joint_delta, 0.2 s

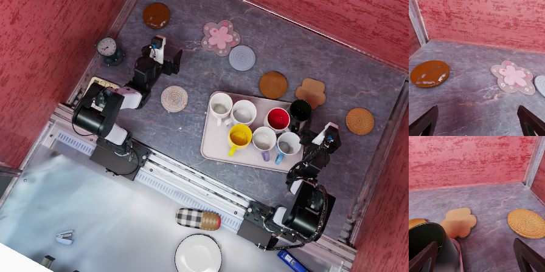R joints -2 90 14 63 -3 4, 372 -311 120, 97 2 -23, 1 -100 -7, 95. L joints 0 88 20 50 -2 -7, 388 307 116, 95 2 -32, 6 -99 10, 95. Camera -53 -59 1299, 17 9 -98, 44 -90 0

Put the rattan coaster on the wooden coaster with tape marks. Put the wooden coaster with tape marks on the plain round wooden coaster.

R485500517470490495500 L511509512492507503500
